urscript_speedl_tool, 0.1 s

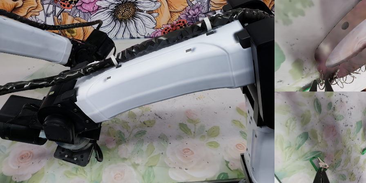R -135 417 254, -15 89 43, 30 -38 88, 3. L -93 481 472, 30 91 29, 16 -35 92, 12. Camera 512, -1 71 71, 100 2 0

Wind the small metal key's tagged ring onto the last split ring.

speedl(in_tool([0.000, 0.000, 0.000, 0.00, 0.00, 0.00]), a=5) # right
rq_move(255) # right
speedl(in_tool([0.001, -0.003, -0.004, 0.00, 0.00, 0.00]), a=5) # left
rq_move(225) # left
